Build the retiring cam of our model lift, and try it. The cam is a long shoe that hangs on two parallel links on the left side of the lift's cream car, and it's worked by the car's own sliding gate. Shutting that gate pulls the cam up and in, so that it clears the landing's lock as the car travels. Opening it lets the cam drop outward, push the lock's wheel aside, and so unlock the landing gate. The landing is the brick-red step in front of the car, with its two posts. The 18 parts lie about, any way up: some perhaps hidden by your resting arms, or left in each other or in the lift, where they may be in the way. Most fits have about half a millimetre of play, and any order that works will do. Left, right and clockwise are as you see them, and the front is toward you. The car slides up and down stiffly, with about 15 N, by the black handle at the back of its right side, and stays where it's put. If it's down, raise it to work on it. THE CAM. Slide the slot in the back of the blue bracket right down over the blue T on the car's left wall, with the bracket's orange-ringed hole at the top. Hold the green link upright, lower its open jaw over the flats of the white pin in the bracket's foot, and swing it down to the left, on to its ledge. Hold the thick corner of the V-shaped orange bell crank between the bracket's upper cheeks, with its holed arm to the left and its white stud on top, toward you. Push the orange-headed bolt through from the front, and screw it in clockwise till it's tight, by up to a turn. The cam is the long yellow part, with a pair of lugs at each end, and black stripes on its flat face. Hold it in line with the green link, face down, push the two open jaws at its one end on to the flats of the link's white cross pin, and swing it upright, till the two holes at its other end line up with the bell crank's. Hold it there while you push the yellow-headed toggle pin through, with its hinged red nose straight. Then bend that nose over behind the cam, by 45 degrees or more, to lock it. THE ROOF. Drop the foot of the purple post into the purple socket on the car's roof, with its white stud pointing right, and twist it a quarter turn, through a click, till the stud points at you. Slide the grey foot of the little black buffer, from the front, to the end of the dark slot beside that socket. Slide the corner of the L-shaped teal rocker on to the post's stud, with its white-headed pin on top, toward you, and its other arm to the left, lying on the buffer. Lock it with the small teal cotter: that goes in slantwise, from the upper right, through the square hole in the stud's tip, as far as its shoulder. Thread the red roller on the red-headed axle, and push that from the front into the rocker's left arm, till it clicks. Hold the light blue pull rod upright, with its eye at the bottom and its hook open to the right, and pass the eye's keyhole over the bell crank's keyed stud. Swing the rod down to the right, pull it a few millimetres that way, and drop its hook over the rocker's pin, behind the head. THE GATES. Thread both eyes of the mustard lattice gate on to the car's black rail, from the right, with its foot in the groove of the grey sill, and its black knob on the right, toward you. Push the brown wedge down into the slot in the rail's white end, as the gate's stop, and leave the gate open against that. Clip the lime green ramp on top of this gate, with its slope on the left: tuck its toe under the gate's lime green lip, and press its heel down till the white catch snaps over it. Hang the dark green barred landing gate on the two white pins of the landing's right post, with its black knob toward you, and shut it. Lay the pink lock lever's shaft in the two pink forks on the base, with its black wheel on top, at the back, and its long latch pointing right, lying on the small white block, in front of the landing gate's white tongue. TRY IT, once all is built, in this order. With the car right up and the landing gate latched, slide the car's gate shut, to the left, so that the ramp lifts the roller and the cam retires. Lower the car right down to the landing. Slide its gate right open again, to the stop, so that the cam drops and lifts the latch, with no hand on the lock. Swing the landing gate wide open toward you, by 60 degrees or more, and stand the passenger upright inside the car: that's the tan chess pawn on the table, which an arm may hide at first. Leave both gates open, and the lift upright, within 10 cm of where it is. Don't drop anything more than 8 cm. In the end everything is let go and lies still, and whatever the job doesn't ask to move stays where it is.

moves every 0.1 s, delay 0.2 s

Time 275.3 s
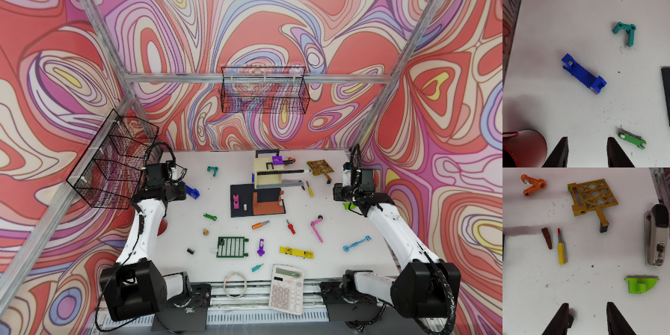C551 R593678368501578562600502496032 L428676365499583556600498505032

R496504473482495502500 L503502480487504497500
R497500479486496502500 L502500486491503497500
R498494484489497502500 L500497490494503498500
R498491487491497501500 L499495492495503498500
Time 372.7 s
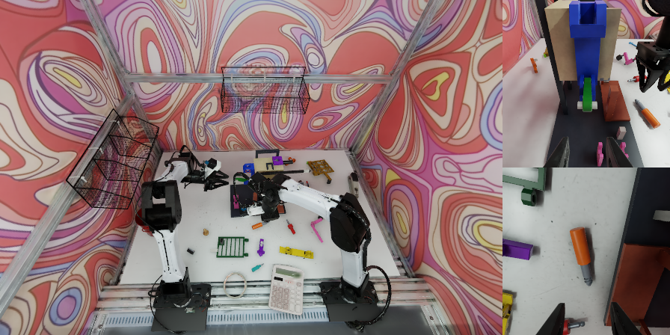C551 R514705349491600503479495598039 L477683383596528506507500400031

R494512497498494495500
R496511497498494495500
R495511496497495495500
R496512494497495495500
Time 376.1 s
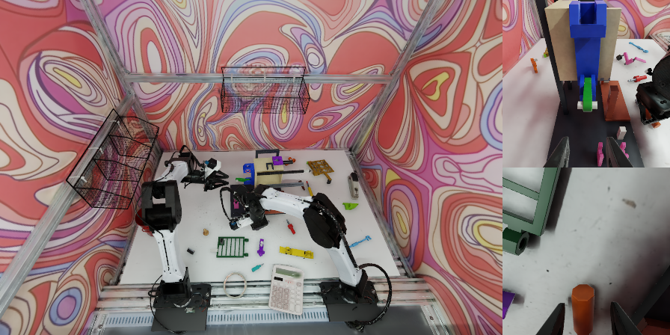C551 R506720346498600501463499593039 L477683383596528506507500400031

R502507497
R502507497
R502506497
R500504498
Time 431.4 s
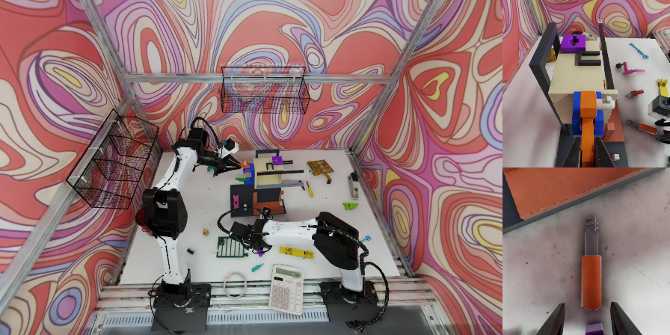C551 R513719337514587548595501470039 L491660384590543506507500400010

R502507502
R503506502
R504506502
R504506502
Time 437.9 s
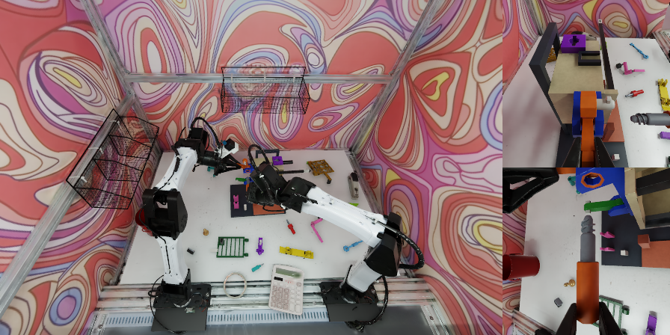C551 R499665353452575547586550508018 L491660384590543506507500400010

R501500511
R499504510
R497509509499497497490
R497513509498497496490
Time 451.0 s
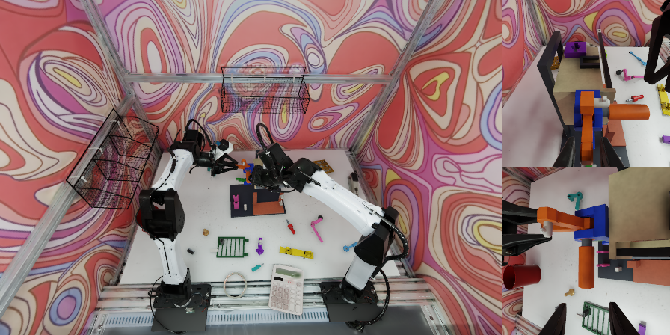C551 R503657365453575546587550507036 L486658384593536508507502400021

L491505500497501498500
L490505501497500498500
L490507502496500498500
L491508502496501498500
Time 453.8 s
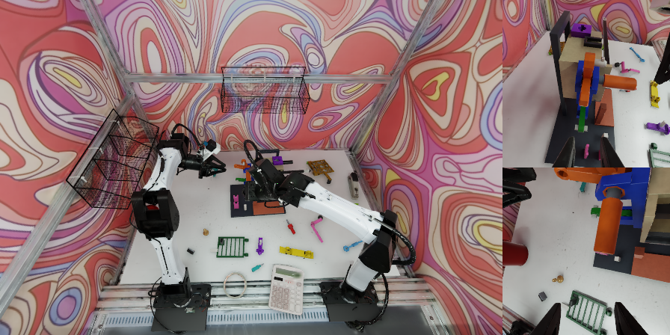C551 R498663352454576546588536530046 L475659379589543512518489402021

R496495479520481489500 L476500485488479519500
R496495482520482488500 L476504483487478519500
R496494487520482488500 L475504482487477519500
R495493490521482487500 L475503481488477519500
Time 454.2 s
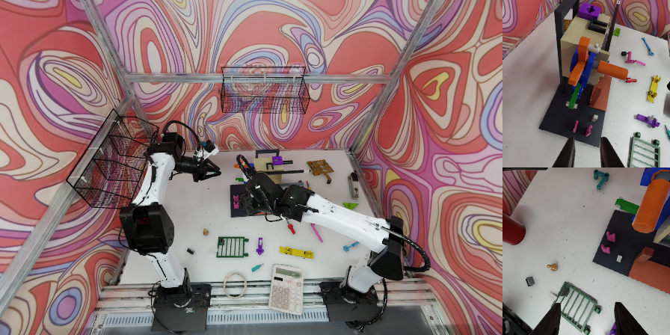C551 R495664345453573549584519551046 L470658373579558520536482409021

R494492496521482487500 L475502481490476519500
R493493499521482486500 L476503480490475519500
R492496503520483485500 L476506481491474518500
R490500506520483483500 L476507485493473517500
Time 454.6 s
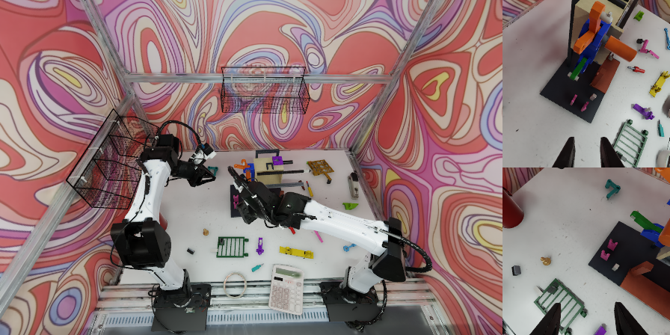C551 R492663343452569554574499567046 L464658367565571527557479421021

R488504509520484482500 L475511492495472514500
R486505511520484481500 L472513499497471513500
R486501512520485482500 L467515505498470511500
R486498512521486482500 L463515509499470511500
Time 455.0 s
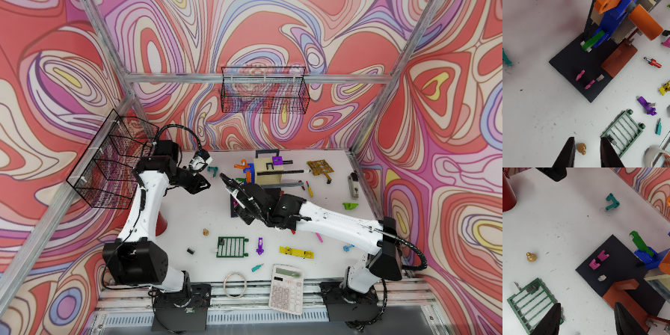C551 R490666345455568558561476575046 L459662361549581533576479438021

R487498511522487482500 L458514509499470511500
R488500510522487482500 L453513508499470511500
R489502509522488482500 L449511504499470512500
R491503508522490481500 L449510500499471512500
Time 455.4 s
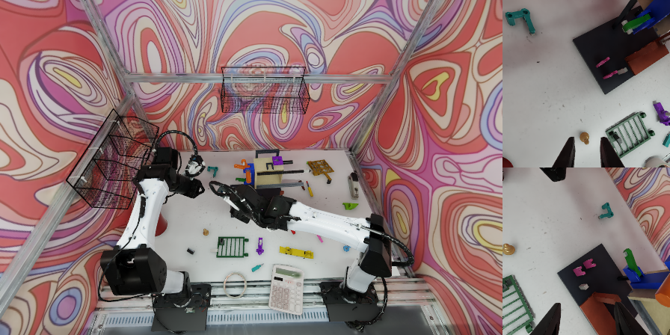C551 R487667349459564565545452575046 L450670361535586537590481461021

R494507504522491480500 L452508497499474512500
R497511502522492479500 L454506495499475512500
R500513499522493479500 L458503496499479511500
R501511499522495480500 L460501496499482510500
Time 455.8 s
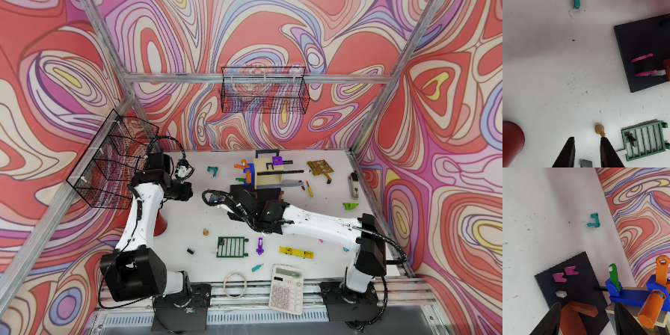C551 R484667351462556574528431567046 L437675359519590538598486485021

R503508497523496480500 L470498498501487509500
R504505496523497481500 L480497499501491508500
R508503496524499481500 L488496500502495507500
R511500496524500482500 L490494502503496506500
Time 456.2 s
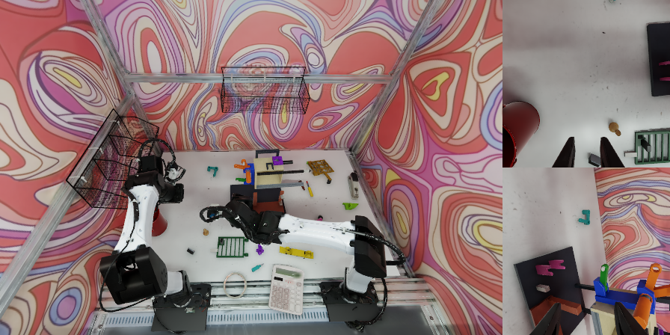C551 R485671349467547582510415552046 L430677357511592537599489497021

R515496498525502483500 L491494502503496506500
R517492500525503484500 L491493502503497506500
R520485507526506486500 L492494502503497505500
R522478513526508488500 L494496501502498504500
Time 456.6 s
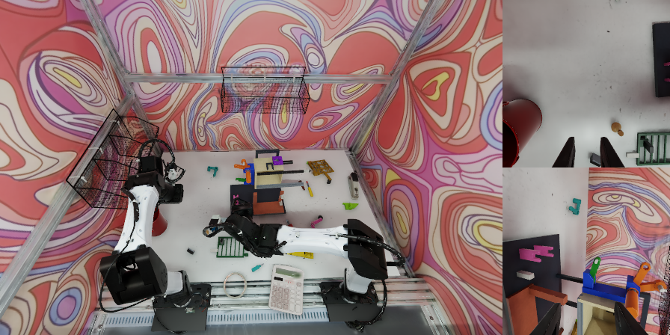C551 R489675348474533591491406532046 L429676357508592538600492499021

R522474520523509490500 L497498501
R520475524519510492500 L499499501
R518480525515509494500
R516488521512508494500
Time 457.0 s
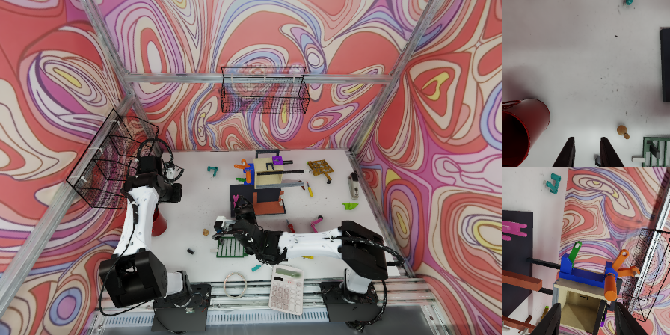C551 R493671352480517597482402513046 L427675357504592540600495501021

R512494515508505494500
R508497512506504495500
R507498510504503496500
R506500509503503496500
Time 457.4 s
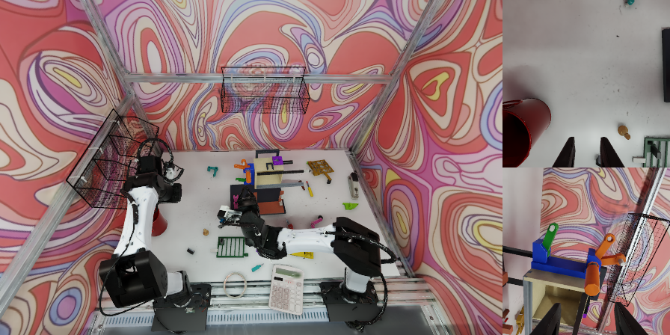C551 R497666359488506599479402503046 L427675357504592540600495501021

R505501509503502496500
R505501509503502496500
R505501509503502496500
R503501506502501497500
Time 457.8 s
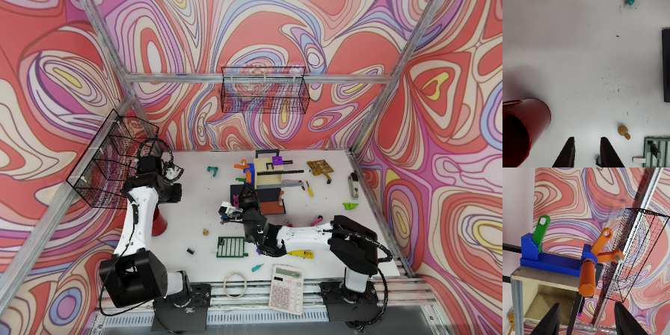C551 R499664362491502600477403500046 L427675357504592540600495501021

R501502503
R500502501
R500503501
R500504501
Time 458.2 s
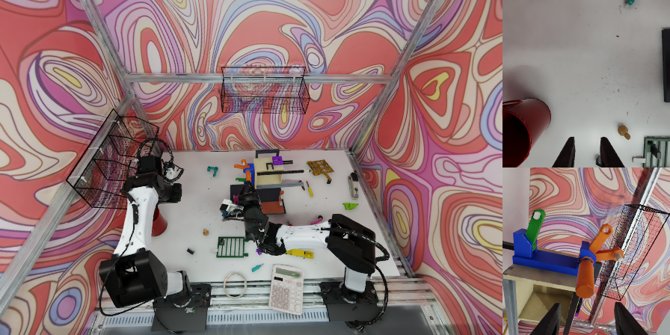C551 R499664363493500600476403499046 L427675357504592540600495501021

R500504501
R500504501
R500504500
R500503500
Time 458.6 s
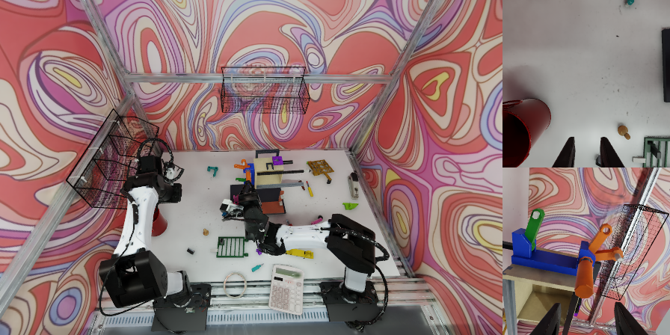C551 R499664363493500600476403498046 L427675357504592540600495501021

R500503500
R500502500
hold
hold
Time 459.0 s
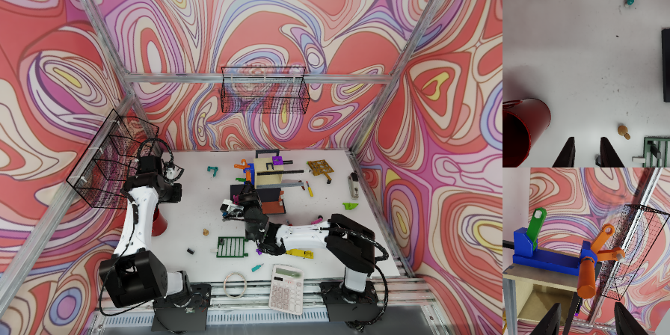C551 R500664363493500600475403498046 L427675357504592540600495501021

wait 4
R499500507
R499500513500499500500
R499500513
R497496513
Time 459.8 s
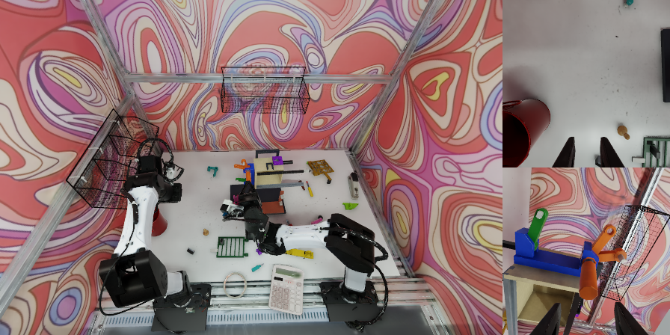C551 R500666365493501600474403499046 L427675358504592540600495501021

R494493511
R493491511501498502500
R494491509
R495492509
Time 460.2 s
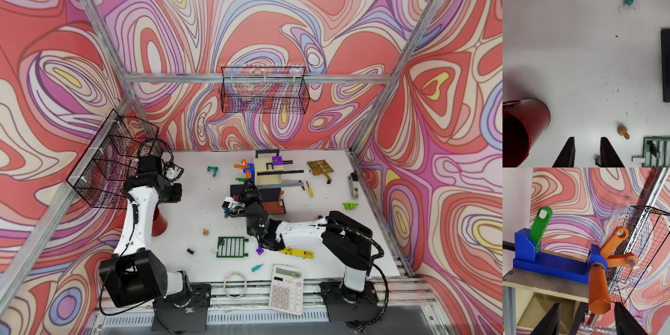C551 R500667368493501600473404499046 L427675357504592540600495501021

R494493509
R494493510
R495493509
R495493506
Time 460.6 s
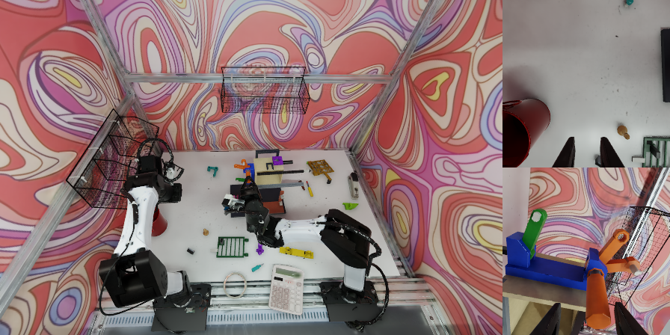C551 R500666371492501600474403499046 L427675357504592540600495501021

R495493503
R495493502
R496493501
R496493501
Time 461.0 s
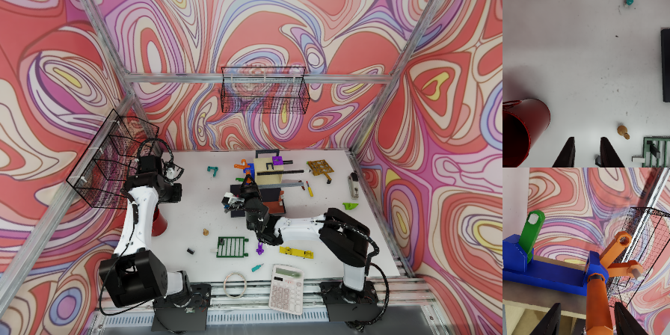C551 R500666373492501600474404499046 L427675357504592540600495501021

R497494501
R498496500
hold
hold
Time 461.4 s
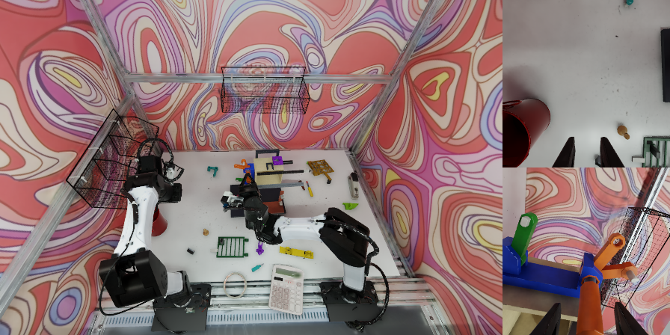C551 R499665373492500600475403498046 L427675357504592540600495501021

hold
hold
hold
R500499500500500501460
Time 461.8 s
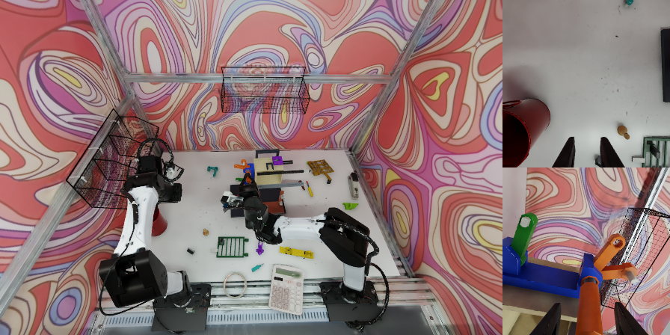C551 R499665373492501600474403498046 L427675357504592540600495501021

R500499500500500501460
R500499500500500501475
R500500500500500500483
R500500500500500501483
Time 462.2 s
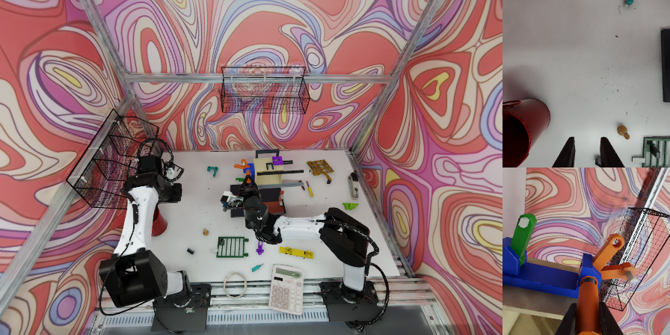C551 R499665373492501600474403498018 L427675357504592540600495501021

R500500500500500501483
hold
hold
hold
hold
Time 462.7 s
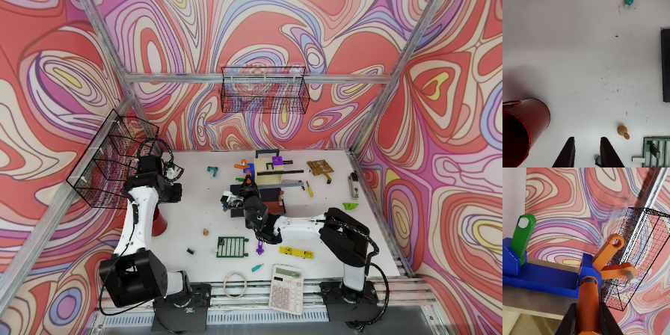C551 R499665373492501600475403498018 L427675357504592540600495501021

R500500502
R500499504
R500499504
R500499504
R500499503
R500499503
R500499503
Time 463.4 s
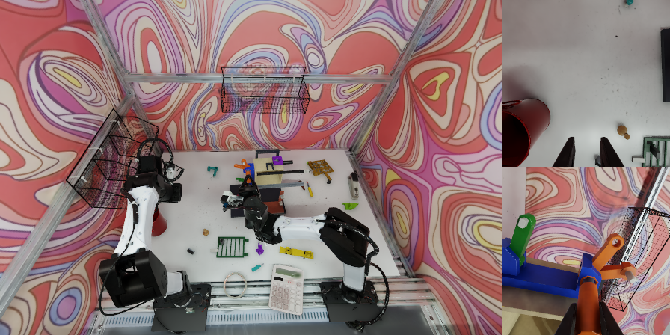C551 R499665374492501600475403499018 L427675357504592540600495501021

R500499503
R500499503
R500499502
R500500502
R500499502
R500500502
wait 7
R500500502499499521490
R500500502497499542490
R500500501496499559490
R500500501495499568490
R500500501495499572490
R500500501494499574490
